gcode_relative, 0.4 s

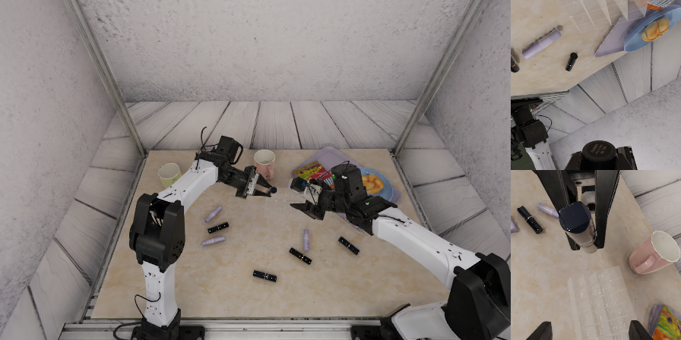R 340 -64 218, 50 68 -54, 87 -36 35, 52. L 377 23 198, -5 -86 -51, 83 -32 45, 19. Camera -135 61 887, 66 0 -75, 0 -100 0

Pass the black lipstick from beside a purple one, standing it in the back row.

T1 G91 G1 X-0.6 Y0.6 Z0.0 A0.0 B0.0 C0.0 S51.7
T2 G91 G1 X4.1 Y-6.7 Z2.2 A-1.1 B1.5 C1.4 S0.0
